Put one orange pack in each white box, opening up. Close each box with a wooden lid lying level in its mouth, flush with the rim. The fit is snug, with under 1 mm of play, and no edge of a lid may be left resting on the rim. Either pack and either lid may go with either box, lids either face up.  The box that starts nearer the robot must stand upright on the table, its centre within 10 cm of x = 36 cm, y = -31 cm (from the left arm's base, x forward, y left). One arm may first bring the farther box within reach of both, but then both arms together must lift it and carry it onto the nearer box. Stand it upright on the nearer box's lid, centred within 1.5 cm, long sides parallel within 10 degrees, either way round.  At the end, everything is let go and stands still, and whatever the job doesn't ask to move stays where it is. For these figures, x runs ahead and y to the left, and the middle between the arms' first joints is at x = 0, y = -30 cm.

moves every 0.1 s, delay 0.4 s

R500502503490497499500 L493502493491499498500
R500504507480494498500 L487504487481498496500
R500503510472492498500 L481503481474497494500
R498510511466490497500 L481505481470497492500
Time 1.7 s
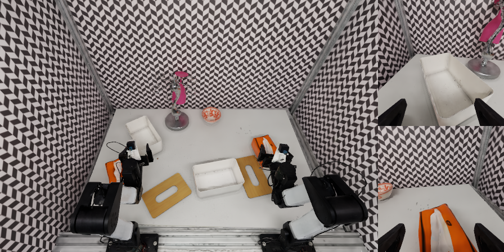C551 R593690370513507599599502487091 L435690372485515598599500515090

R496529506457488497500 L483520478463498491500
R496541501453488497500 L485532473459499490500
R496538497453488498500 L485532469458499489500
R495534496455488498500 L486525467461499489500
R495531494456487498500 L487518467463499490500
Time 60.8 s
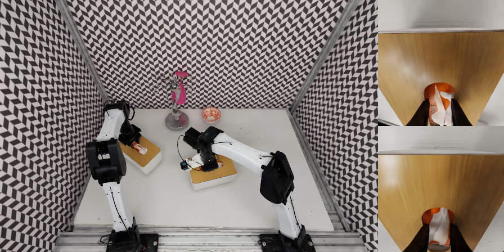C551 R517698348507599510474492596028 L429700379509600500562494578028

R500491501501500501509 L492504498499500503509
R500491500501500501509 L493504499499500503509
R499491500500500501509 L493504499499500503509
R499491500500500501509 L493504499499500503509
R499492500500500501509 L493504499499500502509
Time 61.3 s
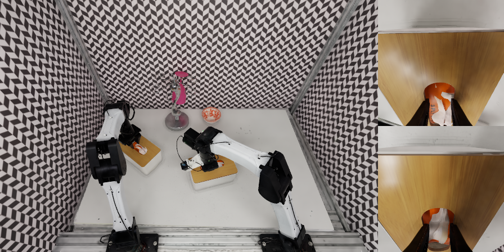C551 R518699349511599512474491596028 L429700379509600499562495578028

R499492499500500502508 L493504499499500502509
R498493498499500503508 L493504499499500502509
R497494498499500503509 L494504499499500502509
R496494498500500504509 L494504499499500502509
R495496499500500504509 L494504499499500502509
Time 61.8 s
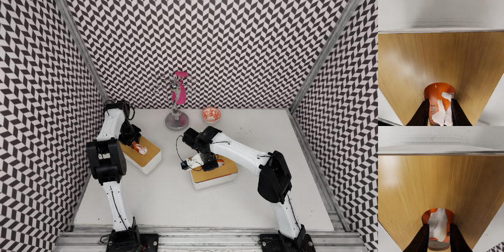C551 R519698350513598513474491596028 L429700379509600498562496578028

R496496498500500503508 L494504499499500502509
R496496499500500503508 L494504499499500502509
R496496499500500503509 L494504499499500502509
R497496499500500503509 L494504499499500502509
R497496500501500502509 L494504499499500502509
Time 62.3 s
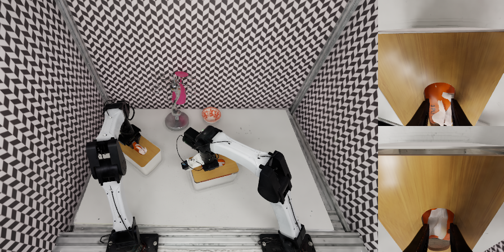C551 R519698350514598513474491596028 L428700379509600498562496578028

R498496501501500502508 L494504499499500502509
R499498501501500501508 L494504499499500502509
R499500501500500500509 L494504499499500502509
R500501500500500500509 L495504499499500502509
R500501500500500500509 L495504499499500502509
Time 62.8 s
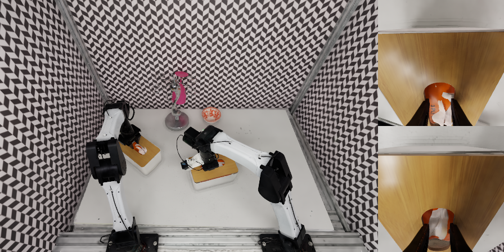C551 R519697349512599512474491596028 L428700379509600498562496578028

R501501502500500499508 L495504499499500502509
R503501503501500497508 L495504499499500502509
R505500504501499496509 L495504499499500502509
R506501506502499495509 L495504499499500502509
R507503504501499495508 L495504499499500502509
R507505503500500494508 L495504499499500502509
R506507502500500494509 L495504499499500502509
R505508501500500494509 L495504499499500502509
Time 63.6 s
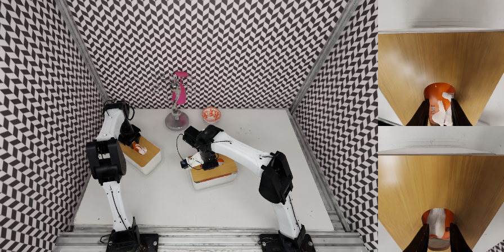C551 R518696350510599514474489596028 L428700379509600498562496578028

R505509501500500494509 L495504499499500502509
R505510501499500495508 L495504499499500502509
R506510501499500495508 L495504499499500502509
R505510501499500495509 L495504499499500502509
R505510500499500495509 L495504499499500502509
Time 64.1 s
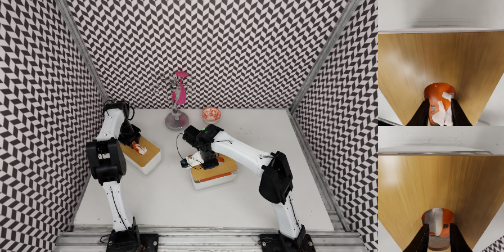C551 R518695351511598515473488596028 L428700379509600498562496578028

R505510500499500495508 L495504499499500502509
R504509500499500496508 L495504499499500502509
R503507499499500497509 L495504499499500502509
R503504499499500498509 L495504499499500502509
R502502499499500499508 L495504499499500502509
R502501499499500499508 L495504499499500502509
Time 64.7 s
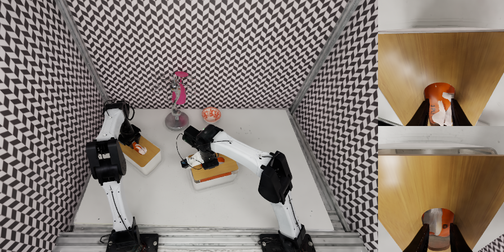C551 R519696351513598516473488596028 L428700379509600498562496578028

R501501499499500499509 L495504499499500502509
R500501499500500500509 L495504499499500502509
R500500500500500500508 L495504499499500502509
R499499500500500501508 L495504499499500502509
R499499500500500501509 L495504499499500502509
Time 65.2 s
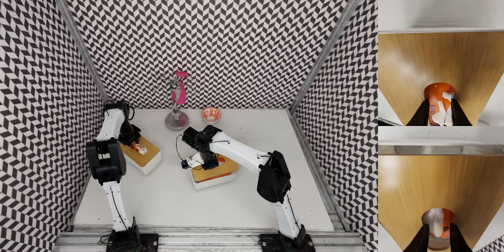C551 R520697351515598515473490596028 L428700379509600498562496578028

R498500499500500500509 L495504499499500502509
R498500497500500501508 L495504499499500502509
R498500496500500500508 L495504499499500502509
R497500495500501500509 L495504499499500502509
R496501495501500501509 L495504499499500502509
R496502495500500501508 L495504499499500502509
R497502496501501501508 L495504499499500502509
R497500497500501501508 L495504499499500502509
R497500497500500501508 L495504499499500502509
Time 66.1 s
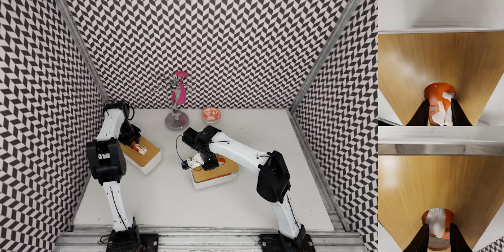C551 R520698351516598514473491596028 L428700379509600498562496578028

R497500497500500501509 L495504499499500502509
R497500497500500501509 L495504499499500502509
R497500497500500501508 L495504499499500502509
R498500497500500501508 L495504499499500502509
R498500498500500501508 L495504499499500502509
R498500498500500501508 L495504499499500502509
R498500498499500502508 L495504499499500502509
R498500498499500502508 L495504499499500502509
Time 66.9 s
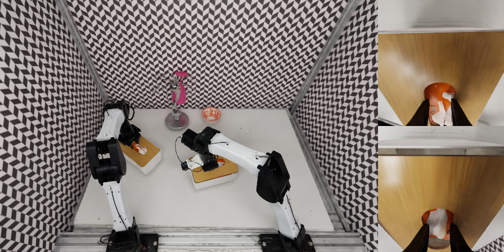C551 R520699350517597515473490596028 L428700379509600498562496578028

R498500498499500502508 L495504499499500502509
R498500498499500501508 L495504499499500502509
R498500498499500501508 L495504499499500502509
R498500498499500501508 L495504499499500502509
R499500498499500501508 L495504499499500502509
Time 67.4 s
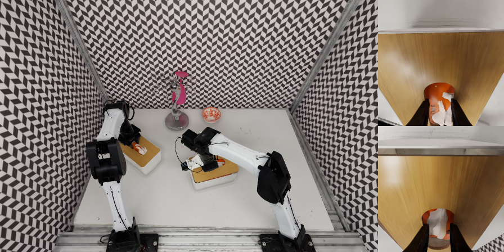C551 R520699350517597516473489596028 L428700379509600498562496578028

R499500498499500501508 L495504499499500502509
R499500498499500501508 L495504499499500502509
R499500498499500501508 L495504499499500502509
R499500498499500501508 L495504499499500502509
R499500498499500501508 L495504499499500502509
R499500499499500501508 L495504499499500502509
R499500499499500500508 L495504499499500502509
R499500500499500500508 L495504499499500502509
R499500500499500500508 L495504499499500502509
R500497500499500500508 L495504499499500502509
R500494500500500500508 L495504499499500502509
R500494500500500500508 L495504499499500502509
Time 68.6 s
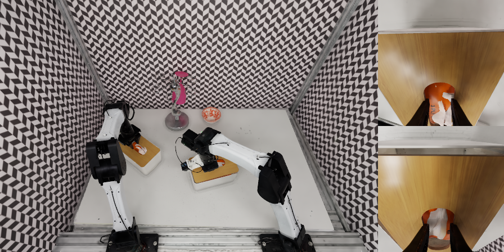C551 R519699350516597516473489596028 L428700379509600498562496578028

R500494501501500499508 L495504499499500502509
R500495501502500499508 L495504499499500502509
R500494501503500498508 L495504499499500502509
R501495503503500498508 L495504499499500502509
R502494504504500498508 L495504499499500502509
R504494507504501497508 L495504499499500502509
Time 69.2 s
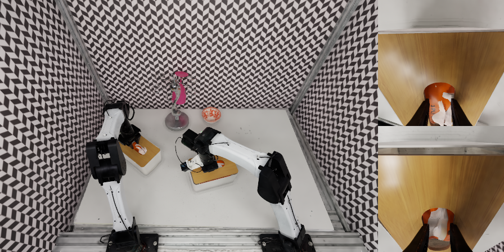C551 R518698348514598512473492596028 L428700379509600498562496578028

R505494509505501497508 L495504499499500502509
R505494509505501497508 L495504499499500502509
R505494509505501497508 L495504499499500502509
R505494509505501497508 L495504499499500502509
R505496508505500497508 L495504499499500502509
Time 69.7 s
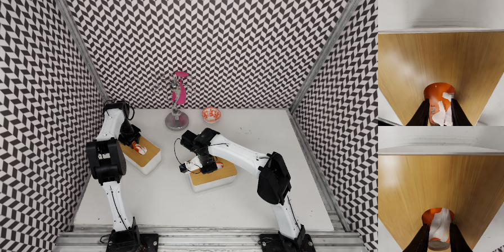C551 R517699346513599511473493596028 L428700379509600498562496578028

R504498507504500497508 L495504499499500502509
R504500505503500497508 L495504499499500502509
R502500503502500498508 L495504499499500502509
R501500502501500499508 L495504499499500502509
R500501501500500500508 L495504499499500502509
R500501500499500500508 L495503499499500502509
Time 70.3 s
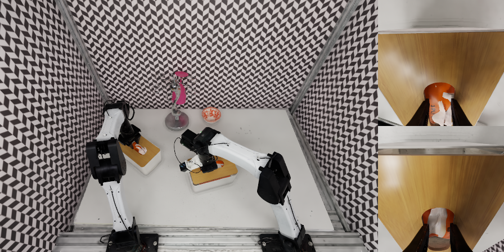C551 R518697348514598514473491596028 L428700379509600498562496578028

R499501500499500500508 L495504499499500502509
R499501500499500500508 L495503499499500502509
R500502499499500500508 L495504499499500502509
R501503499499500500508 L495504499499500502509
R501503499499500500508 L495503499499500502509
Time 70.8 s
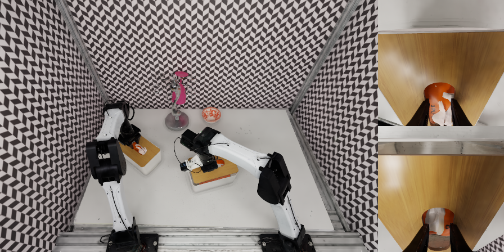C551 R518697348516598515473489596028 L428700379509600498562496578028

R501503499499500500508 L495504499499500502509
R501503498499500500508 L495504499499500502509
R501503499499500500508 L495504499499500502509
R501503499499500500508 L495503499499500502509
R500501500500500500508 L495504499499500502509
R499501500500500500508 L495503499499500502509
R499500500500500500508 L495504499499500502509
R499500501500500500508 L495504499499500502509
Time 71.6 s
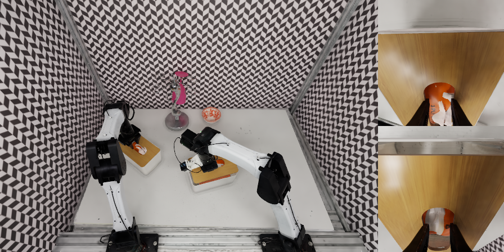C551 R518697348516598515473490596028 L428700379509600498562496578028

R498500500500499500508 L495504499499500502509
R497500499500499500508 L495503499499500502509
R496499497500499500508 L495504499499500502509
R495498496500498500508 L495504499499500502509
R495498496500498500508 L495504499499500502509
R495498496500499500508 L495504499499500502509
R497499497500499500508 L495504499499500502509
R497500498501499500508 L495504499499500502509
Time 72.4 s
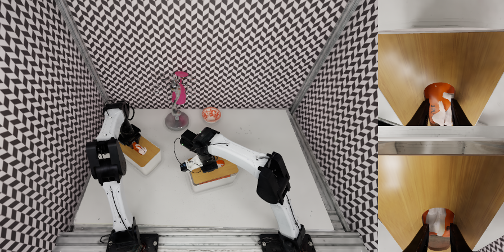C551 R518697348516598514473490596028 L428700379509600498562496578028

R497499498501499501508 L495504499499500502509
R497499498501499501508 L495504499499500502509
R497499498500499501508 L495503499499500502509
R498498498500499500508 L495503499499500502509
R498498498500499500508 L495504499499500502509
R498498498500500500508 L495504499499500502509
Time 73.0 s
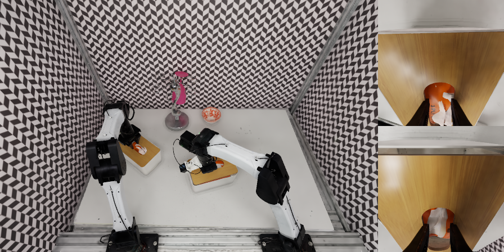C551 R518698348517598515472490596028 L428700379509600498562496578028

R498498498500500500508 L495503499499500502509
R498498498500500500508 L495503499499500502509
R499498499500500500508 L495503499499500502509
R500499499500500500508 L495504499499500502509
R500499500500500500508 L495504499499500502509
R500499500500500500508 L495503499499500502509
R500498500500500500508 L495504499499500502509
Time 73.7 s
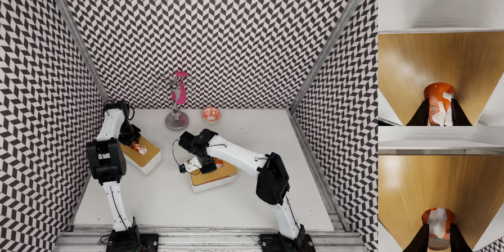C551 R517698347516598515471490595028 L428700379509600498562496578028

R500497501500500500508 L495503499499500502509
R501496501500500500508 L495504499499500502509
R501496501500500500508 L495503499499500502509
R501499500500501500508 L495503499499500502509
R501500499500501500508 L495503499499500502509
R500501498500500500508 L495504499499500502509
R499501497500500500508 L495503499499500502509
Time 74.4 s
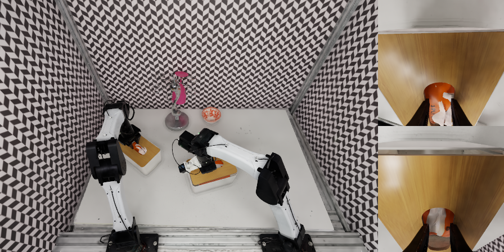C551 R517697347516598515471490595028 L428700379509600498562496578028

R500501498500500500508 L495504499499500502509
R501501499500501500508 L495503499499500502509
R502501500500501500508 L495503499499500502509
R502501501500501500508 L495503499499500502509
R502501501500501500508 L495503499499500502509
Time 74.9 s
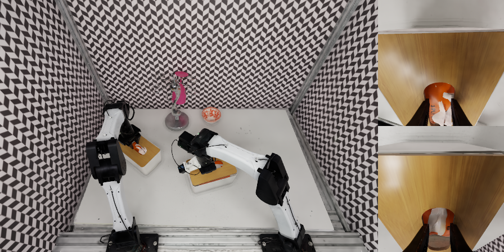C551 R516696346516598515471490595028 L428700379509600498562496578028

R502501501500500500508 L495504499499500502509
R502501501500500500508 L495504499499500502509
R502501501500500500508 L495503499499500502509
R502501500500500500508 L495503499499500502509
R502501500500500500508 L495503499499500502509
R502500500500500500508 L495504499499500502509
R501499500500500500508 L495503499499500502509
R501498500500500500505 L495503499499500502509
R500497500 L495503499499500502509
R500497501 L495503499499500502509
